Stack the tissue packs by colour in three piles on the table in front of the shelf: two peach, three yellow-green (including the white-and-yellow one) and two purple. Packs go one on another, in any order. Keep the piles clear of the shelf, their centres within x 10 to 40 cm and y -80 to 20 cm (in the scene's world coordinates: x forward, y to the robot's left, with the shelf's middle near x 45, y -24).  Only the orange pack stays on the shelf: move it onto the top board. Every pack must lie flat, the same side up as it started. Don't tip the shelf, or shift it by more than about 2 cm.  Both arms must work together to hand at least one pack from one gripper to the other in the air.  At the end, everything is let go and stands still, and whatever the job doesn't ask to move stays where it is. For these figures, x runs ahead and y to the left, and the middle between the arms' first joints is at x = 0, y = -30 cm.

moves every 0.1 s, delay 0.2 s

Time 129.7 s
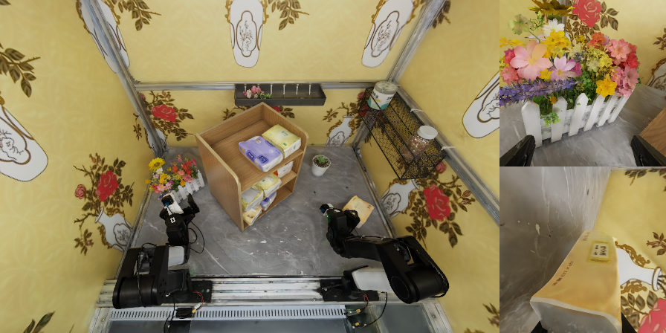C551 R612717350568538563525408529042 L423697363475515596594481528089

R504509498
R504509497
R504509497
R504505497
R504502498
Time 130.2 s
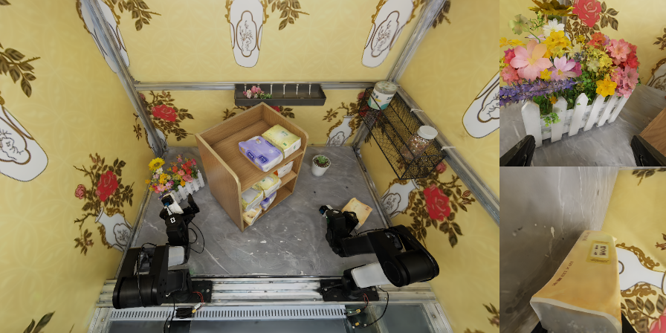C551 R612720350568539562525408530042 L423697363475515596594481528089

R504500497
R504501497
R504502496
R504502495
R504502496
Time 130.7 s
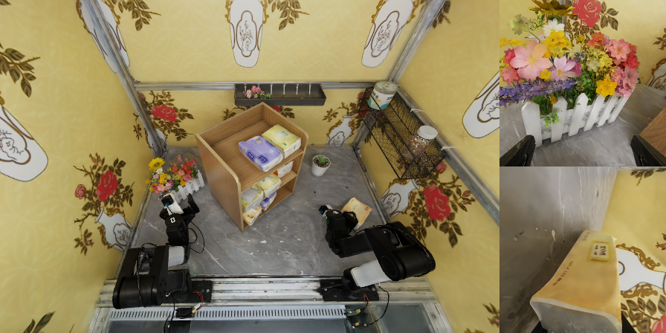C551 R612720351568538563526408528042 L423697363475515596594481528089

R503501497
R502500498
hold
hold
hold
